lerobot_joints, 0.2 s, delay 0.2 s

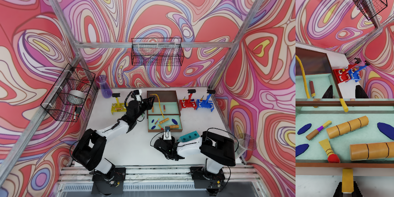R joints 68 99 34 8 53 51, 243 -65 30, 86 0 -51, 0 -100 0, 12. L joints -33 88 49 36 7 -45, 398 33 260, 78 -62 -6, -40 -58 71, 27. Camera -122 58 885, 64 0 -77, -1 -100 -1
{"right_j1.pos": 68.5, "right_j2.pos": 99.4, "right_j3.pos": 33.6, "right_j4.pos": 7.5, "right_j5.pos": 52.6, "right_j6.pos": 51.2, "right_grip.pos": 13, "left_j1.pos": -32.8, "left_j2.pos": 87.7, "left_j3.pos": 48.8, "left_j4.pos": 35.8, "left_j5.pos": 6.9, "left_j6.pos": -44.7, "left_grip.pos": 29}

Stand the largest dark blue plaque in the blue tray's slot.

{"right_j1.pos": 68.3, "right_j2.pos": 99.3, "right_j3.pos": 34.3, "right_j4.pos": 7.5, "right_j5.pos": 53.4, "right_j6.pos": 50.6, "right_grip.pos": 32, "left_j1.pos": -32.8, "left_j2.pos": 87.7, "left_j3.pos": 48.8, "left_j4.pos": 35.8, "left_j5.pos": 6.9, "left_j6.pos": -44.7, "left_grip.pos": 29}
